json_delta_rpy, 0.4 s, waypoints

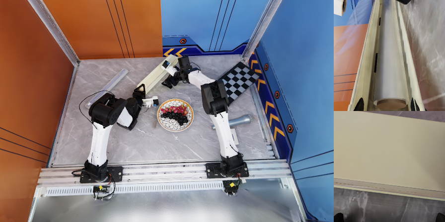R 573 -33 17, 38 65 -65, 86 -52 -1, 94. L 474 114 51, 96 -25 -7, -5 10 -99, 51. Camera -130 -19 900, 47 0 -88, -3 -100 -1

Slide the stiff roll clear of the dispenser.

{"right": {"position": {"x": 0.8, "y": 0.7, "z": 1.1}, "rotation": {"roll": 0.1, "pitch": -0.1, "yaw": -0.1}, "grip": 1.00}, "left": {"position": {"x": 0.9, "y": 8.8, "z": 8.9}, "rotation": {"roll": 11.7, "pitch": -5.6, "yaw": -0.9}, "grip": 0.48}}
